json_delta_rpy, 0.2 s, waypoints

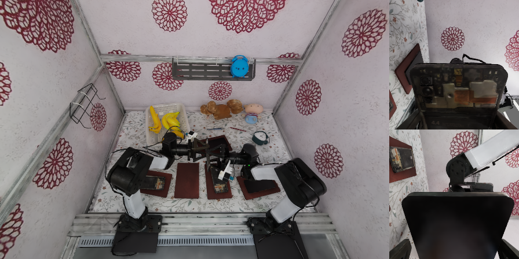R 255 -12 193, 2 100 -1, 3 1 100, 91. L 292 5 194, 0 -100 -2, 3 -2 100, 73. Camera -135 67 876, 64 -1 -77, 1 -100 2

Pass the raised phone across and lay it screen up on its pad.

{"right": {"grip": 1.00}, "left": {"grip": 0.35}}
